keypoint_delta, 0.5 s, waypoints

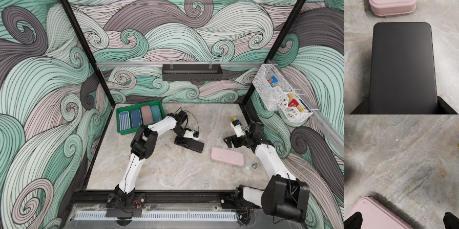R 367 753 447, -23 75 62, 94 0 34, 94. L 107 830 455, 55 80 -26, -38 -4 -92, 69. Camera 895, 0 76 65, 100 1 0

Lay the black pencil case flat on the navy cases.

R516516495471501432433509499 L437450511545502583484496515
